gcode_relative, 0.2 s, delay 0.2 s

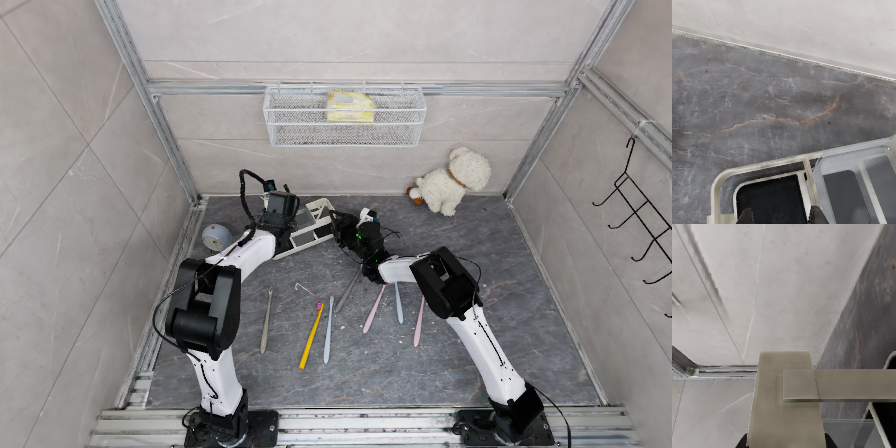R 564 82 99, 81 59 -3, -2 -2 -100, 33. L 511 245 156, 77 18 -61, 25 -97 3, 24. Camera -122 86 885, 64 -1 -77, -1 -100 1

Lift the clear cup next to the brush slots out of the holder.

T1 G91 G1 X0.0 Y0.0 Z0.0 A0.0 B0.0 C0.0 S19.7
T2 G91 G1 X3.9 Y-6.0 Z0.4 A0.0 B-0.4 C1.1 S23.7
